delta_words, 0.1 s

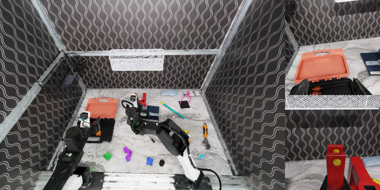R -61 664 542, 13 0 99, 99 -1 -13, 16. L -319 646 384, 8 20 98, 99 8 -10, 69. Camera 870, -2 75 66, 100 3 0

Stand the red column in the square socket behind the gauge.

R left 2 down 3 near 3 tipnear 1 close 16 L right 0 tipaway 0 open 1
